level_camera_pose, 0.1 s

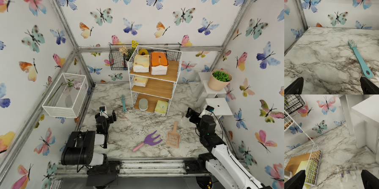R 356 702 421, 8 32 95, 90 39 -21, 89. L -270 788 469, -11 30 95, 99 -1 12, 89. Camera 896, 0 77 63, 100 1 0
R589675355508532595590539479089 L432697367489530595599499512089

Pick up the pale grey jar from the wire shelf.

R581679355509532594595526482089
